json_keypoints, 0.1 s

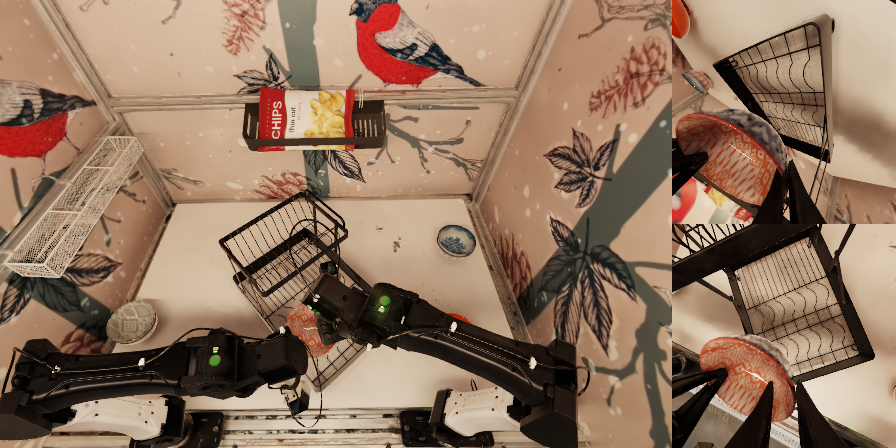R 175 -53 226, 41 29 -87, 37 -92 -14, 23. L 140 38 194, 58 -26 -77, -26 84 -48, 5. Camera -107 -75 882, 64 1 -77, 0 -100 -2
{"right": {"points": [125.9, -88.4, 330.3, 166.5, -33.4, 229.3, 182.5, -73.3, 223.4]}, "left": {"points": [69.9, 69.2, 286.7, 136.7, 48.8, 188.3, 143.2, 28.1, 200.2]}}

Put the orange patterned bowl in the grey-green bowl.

{"right": {"points": [120.1, -93.5, 338.9, 159.5, -40.0, 236.5, 175.8, -81.1, 231.0]}, "left": {"points": [70.5, 71.2, 288.3, 139.9, 49.5, 192.3, 145.2, 32.8, 202.0]}}
